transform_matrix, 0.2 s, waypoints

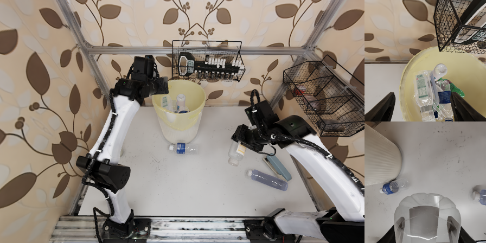R 286 -173 258, 42 16 -89, -32 -89 -31, 54. L 499 178 377, 82 -13 -56, -7 -99 12, 74. Camera -57 63 802, 63 1 -77, 1 -100 0
right matrix: 0.846 -0.324 0.423 0.286 -0.422 -0.893 0.160 -0.173 0.326 -0.313 -0.892 0.258; gripper: 0.054
left matrix: 0.570 -0.067 0.819 0.499 0.064 -0.990 -0.126 0.178 0.819 0.124 -0.560 0.377; gripper: 0.074

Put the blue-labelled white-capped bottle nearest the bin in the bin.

right matrix: 0.832 -0.183 0.524 0.326 -0.380 -0.876 0.297 -0.132 0.404 -0.446 -0.798 0.309; gripper: 0.030
left matrix: 0.543 -0.297 0.786 0.434 -0.210 -0.954 -0.215 0.173 0.813 -0.048 -0.580 0.372
